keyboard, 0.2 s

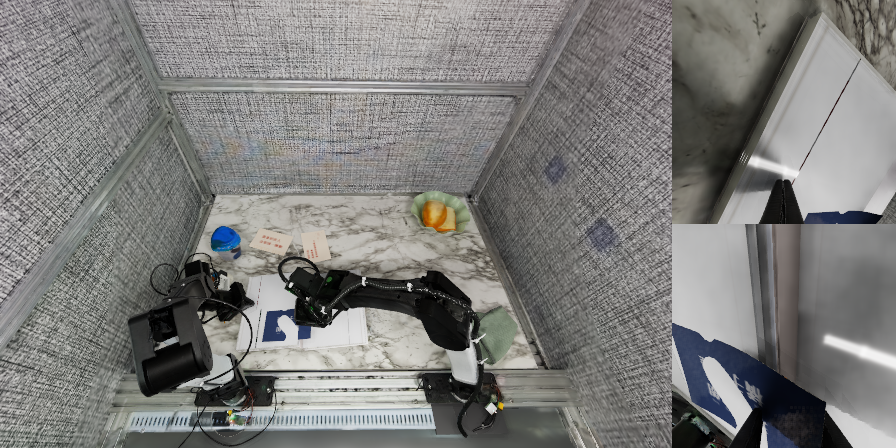R -78 811 305, -35 94 -1, 94 35 2, 35. L -256 832 371, 50 82 30, 67 -58 46, 0. Camera 868, 1 77 64, 100 -2 0

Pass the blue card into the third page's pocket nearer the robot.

-
